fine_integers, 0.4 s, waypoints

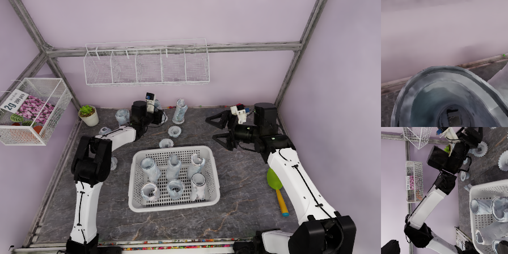R 333 -136 322, 42 86 -29, -4 -30 -95, 88. L 629 111 125, 87 -29 -39, -31 -95 1, 58. Camera -116 -50 876, 64 -1 -77, -3 -100 -1
33264,-13571,32169,-18561,3407,-3813,8841,62900,11100,12466,24497,-3862,16209,5799

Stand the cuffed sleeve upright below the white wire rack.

33361,-13567,32364,-18566,3307,-3826,8880,65065,11517,10893,24649,-3583,16348,1708
